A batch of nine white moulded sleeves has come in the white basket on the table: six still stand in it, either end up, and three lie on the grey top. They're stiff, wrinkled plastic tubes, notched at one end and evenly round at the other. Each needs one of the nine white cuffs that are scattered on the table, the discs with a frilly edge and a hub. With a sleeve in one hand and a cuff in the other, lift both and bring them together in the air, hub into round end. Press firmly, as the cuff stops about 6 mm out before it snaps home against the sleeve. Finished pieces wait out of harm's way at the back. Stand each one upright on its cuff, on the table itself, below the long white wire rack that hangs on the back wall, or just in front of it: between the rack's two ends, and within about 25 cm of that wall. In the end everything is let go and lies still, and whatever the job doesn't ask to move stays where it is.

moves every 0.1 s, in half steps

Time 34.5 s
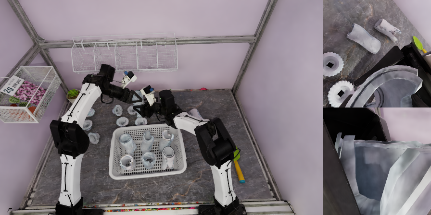C549 R467665397412523541546522586059 L471657398580559514551446433055

L502500503501500502460
hold
hold
R496498498
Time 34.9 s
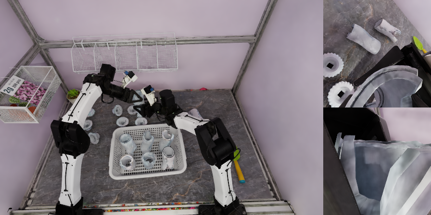C549 R467665397412523541546522586059 L471657398580559514552446433055

R496500498
R496500498
R496498498
R496500498
R496500498
R496500498
R496500498
hold
R497500499500500500531
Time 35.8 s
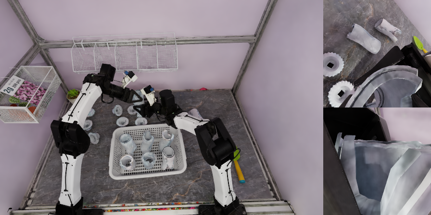C549 R467665397412523541546523586060 L471657398579559514552447433055

R497500499500500500531
R497500499500500500527
R507500505 L501494497
R513500511 L502490496
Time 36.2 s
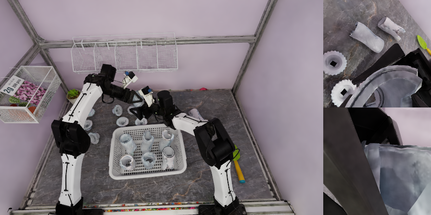C549 R465665396411523540545522587088 L471659399578561515554448434055

R511498507 L502490496502502495490
R508500507 L502490496
R507498505 L502490495
R504498502 L501492493
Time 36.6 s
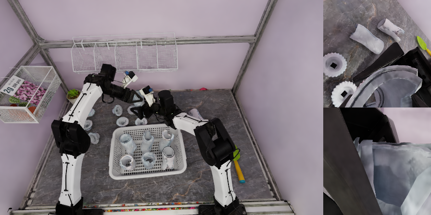C549 R466665397412523541546522586088 L471658399578560515553448433055

R514496492500498500500 L499494494
R523492484500496500500 L500494496
R550486474502498499500 L493492504505496502490
R571484462502498496500 L488494511507494505490
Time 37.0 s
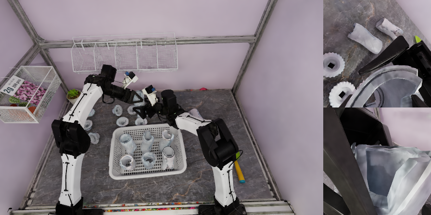C549 R471664396412523542547522586088 L472659399579560514552447433055

R570484461504498495500 L483492514510492506490
R573480470508508491500 L464474518520484514490
R574486476510516485500 L443466521526476522490
R560502480507514484500 L440462520526476522490
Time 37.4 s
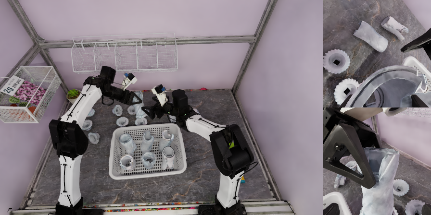C549 R483657392415522547551516584088 L469660399576562519557451434055

R565506489507522480500 L428444523534470524490
R572516494504528475500 L419440523536466528490
R589534491492532470500 L407450523536462530490
R598542490484534468500 L399448529537460529490
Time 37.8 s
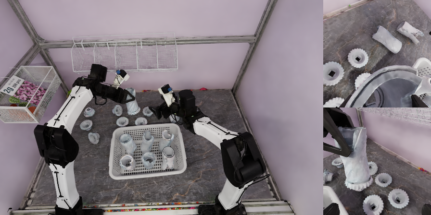C549 R493654392424527559563508578088 L459654399566566536569466436055

R578546492482526473500 L417460531532466523490
R576562489475524473500 L411472534531466522490
R580574487469524474500 L406478537531464522490
R567570485471520477500 L418482533525468520490
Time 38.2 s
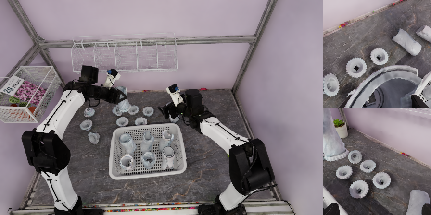C549 R505657392436539566573507568088 L448653401555567550579478443055

R570566486471518477500 L410482540527466519490
R569568484468516477500 L406484544530466520490
R565566484469514478500 L410490540526468517490
R565556489472514479500 L406498542526468517490
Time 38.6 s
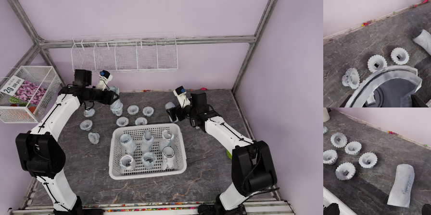C549 R516665392446554565580508559088 L437656404544567560587486452055

R561546491475512480500 L407502546525470516490
R561542493475512480500 L407504543525470516490
R563550494474512478500 L409510547522472515490
R562560492471512477500 L412516548522474515490
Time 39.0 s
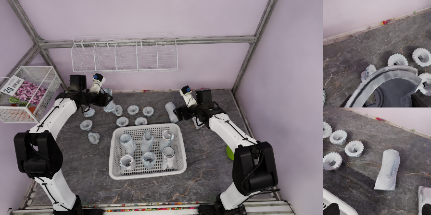C549 R525667392456563564585507552088 L426663408535565567592491461055

R562570492467510478500 L417520549520476514490
R564580491464510477500 L417536549515476514490
R564582491464510477500 L418550551511476515490
R562580488464508477500 L421568547508476514490
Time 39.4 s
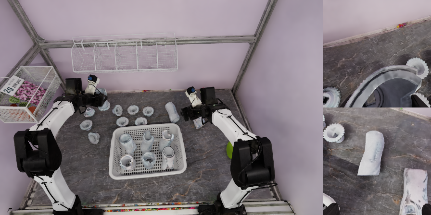C549 R535674393466574558589505545088 L417668412527563573595495468055

R568582489462510478500 L431574548502480512490
R573584491461510476500 L442570551501482511490
R562576488465508479500 L454548549501484511490
R563578490463508480500 L468532557503486510490
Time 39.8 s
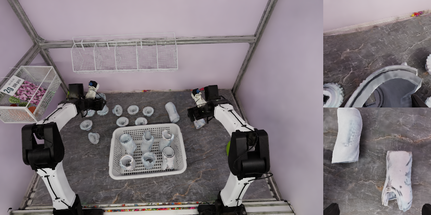C549 R546682395477584549592502539088 L412681416523567570596495473055

R563576490463508480500 L477516568508488509490
R552564491470508483500 L479502565509490508490
R538556490475506489500 L484508564508490509490
R522546490480502493500 L486514561507490508490
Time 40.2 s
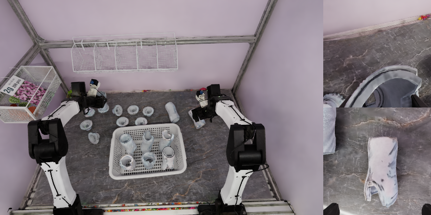C549 R554688396485590542594500534088 L411683423522566572596496474055

R513536495485500494500 L489512557505492509490
R509532492486500496500 L491516549505492509490
R506532485487498498500 L492514543507492508490
R501530486487498498500 L489508534507492508490
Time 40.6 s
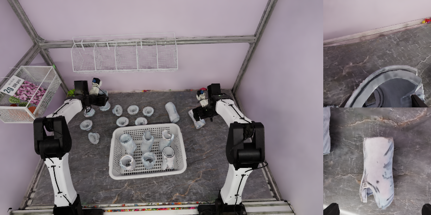C549 R555688397487590541594499533088 L412686428522566572596496474055

R501530486487498498500 L486512528507492508490
R501530486487498498500 L485512527507492508490
R499526487490498499500 L485510527508492507490
R500516491493498499500 L486514524507492508490
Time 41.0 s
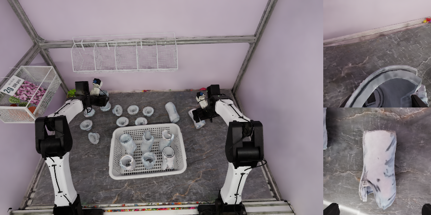C549 R555691396487592537594500533088 L412687429522565573596497474055

R499508494 L486520520505492509490
R500504496 L487526517504492507490
L486526515502492508490
L486528512499492507490
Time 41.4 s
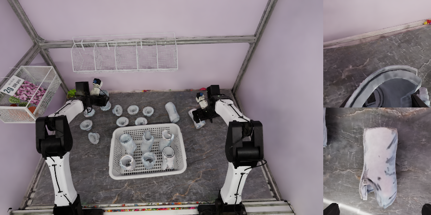C549 R555692395487592536594500534088 L412688430522564573596497474055

L487526510499492507490
L487522510499492507529
L487522510499492507529
L485520511499492507526
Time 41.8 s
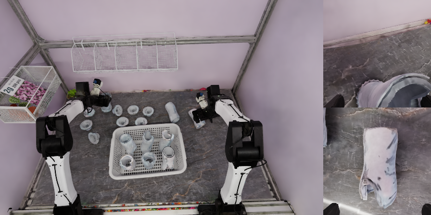C549 R555692395487592536594500534088 L412688430522564574596497474082

L487522510499492507500
L486522508499492507500
L488522507498492505500
L491520505498494504500
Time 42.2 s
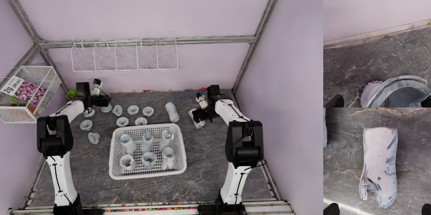C549 R555692395487592536594500534088 L410690431519564574597499476083

L497514502
L500504500
hold
L500494500
